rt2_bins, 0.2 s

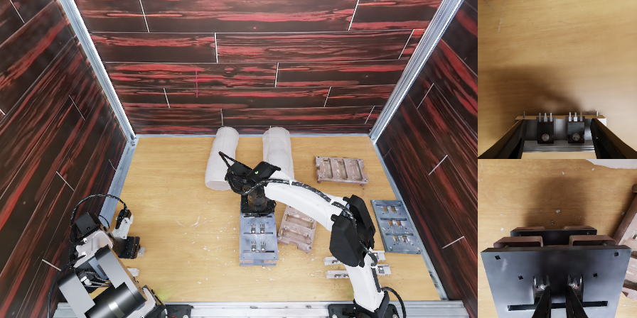R 286 -1 113, 13 -5 -99, -2 -100 5, 12. L 204 437 27, 33 -2 -94, -6 -100 0, 61. Camera -111 57 890, 63 0 -78, 0 -100 -1

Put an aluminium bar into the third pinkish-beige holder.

0 128 129 127 129 128 127 255 128 128 128 128 128 128 77
